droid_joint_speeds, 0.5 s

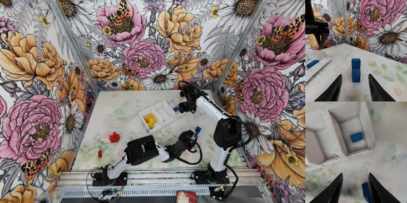R joints 16 108 94 -58 0 1, 411 -184 139, 30 9 -95, 25 -97 -1, 56. L joints -73 129 65 61 -26 -1, 235 -221 109, 68 -74 -5, -74 -68 -2, 55. Camera -136 54 887, 65 -1 -76, -2 -100 0

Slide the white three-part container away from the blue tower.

done
